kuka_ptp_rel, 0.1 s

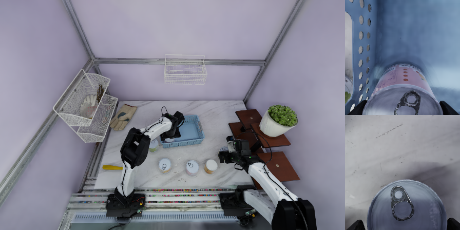R joints 2 55 25 -27 -3 -4, 242 -282 61, 53 7 -84, 13 -99 0, 87. L joints -35 120 96 -59 -10 -49, 365 75 64, 20 7 -98, 23 -97 -2, 74. Camera -122 68 892, 63 -2 -77, -1 -100 1

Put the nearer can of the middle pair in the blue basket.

R: PTP_REL {A1 -0.06, A2 0.37, A3 -0.40, A4 0.87, A5 -0.06, A6 -0.02}
R: GRIP(87.7)
L: PTP_REL {A1 0.01, A2 -0.03, A3 0.07, A4 0.05, A5 -0.01, A6 0.05}
L: GRIP(88.0)
